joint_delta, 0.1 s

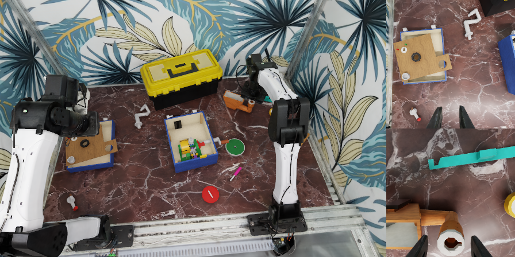R joints 1 132 119 -62 8 31, 514 -314 88, 25 -12 -96, -51 -86 -3, 50. L joints -7 73 93 -81 -4 -6, 272 285 304, 47 1 -88, 0 -100 -1, 22. Camera -139 -7 882, 55 -3 -84, -8 -100 -1

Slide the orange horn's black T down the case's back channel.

R498508481517496487499 L500500500500500500499
